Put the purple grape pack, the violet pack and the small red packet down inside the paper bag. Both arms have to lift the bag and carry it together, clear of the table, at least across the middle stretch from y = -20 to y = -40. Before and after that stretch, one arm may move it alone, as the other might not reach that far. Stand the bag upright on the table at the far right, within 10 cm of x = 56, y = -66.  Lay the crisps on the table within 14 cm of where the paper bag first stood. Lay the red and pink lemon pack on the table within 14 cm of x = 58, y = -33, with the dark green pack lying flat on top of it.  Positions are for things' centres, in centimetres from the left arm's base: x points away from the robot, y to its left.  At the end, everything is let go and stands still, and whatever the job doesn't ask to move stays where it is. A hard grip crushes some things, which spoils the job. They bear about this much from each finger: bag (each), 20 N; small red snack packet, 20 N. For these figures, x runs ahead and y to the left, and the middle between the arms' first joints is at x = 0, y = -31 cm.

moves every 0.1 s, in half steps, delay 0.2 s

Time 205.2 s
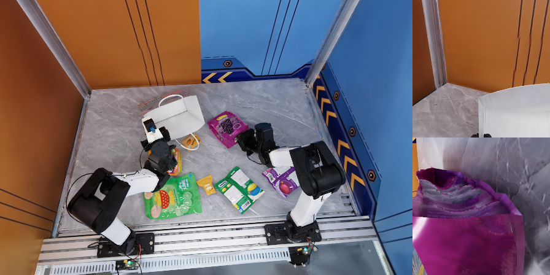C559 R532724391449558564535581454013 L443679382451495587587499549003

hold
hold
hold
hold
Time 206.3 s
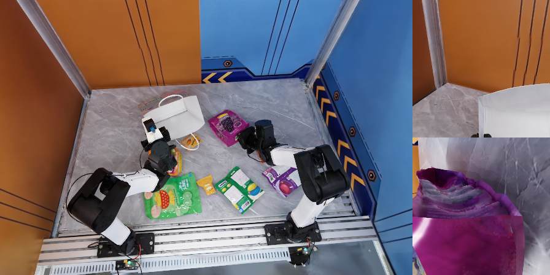C559 R532714391451560564536580452012 L443679382451495587587499549003

R501482489
R501494489
R500486496
R498480499
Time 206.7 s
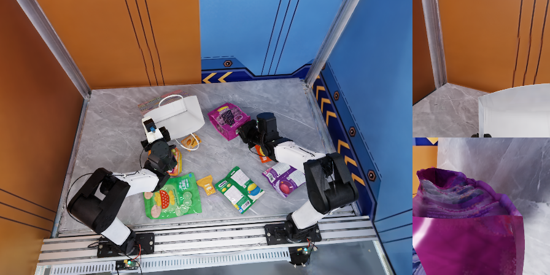C559 R532709391451560563536580452012 L443679382451495587587499549003

R497478501505498503500
R499476502505498503500
R499478502505500503500
R499486502
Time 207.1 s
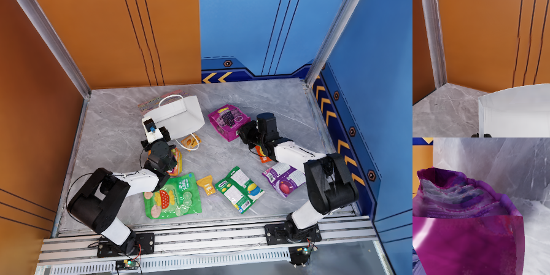C559 R532709391451560563536580452012 L443679382451495587587499549003

R497494501
hold
hold
R498456478498504504500
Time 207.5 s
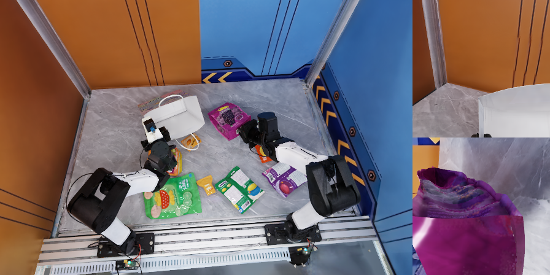C559 R532707391451559564535581453012 L443679382451495587587499549003

R497412455495510509500
R494374435494516511500
R491360432492518511500
R488382430483520507500
R487414427471520503500
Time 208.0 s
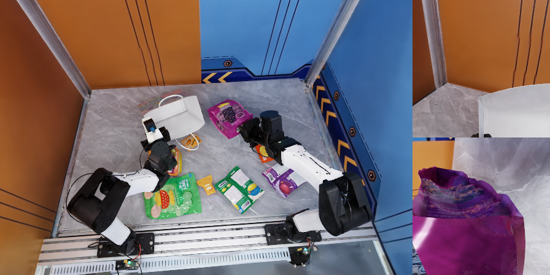C559 R530687383448553567528585455012 L443679382451495587587499549003

R472442426463516496500
R462452427462512491500
R444456431460508485500
R430464435458504482500
